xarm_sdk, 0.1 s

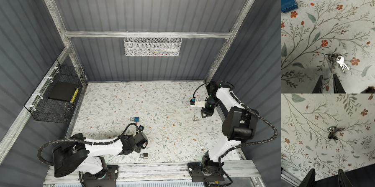R 308 -366 121, -5 0 -100, 86 -51 -4, 39. L 162 94 32, 46 -22 -86, -48 -88 -3, 19. Camera -151 86 890, 65 -2 -76, -3 -100 1
right.set_servo_cartesian([307.5, -366.4, 121.2, -177.9, 1.6, 59.5])
right.set_gripper_position(354)
left.set_servo_cartesian([161.8, 93.5, 32.4, -177.9, -30.4, -29.9])
left.set_gripper_position(170)

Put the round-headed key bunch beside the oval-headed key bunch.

right.set_gripper_position(359)
left.set_servo_cartesian([171.3, 83.7, 42.0, -179.2, -33.7, -28.1])
left.set_gripper_position(167)
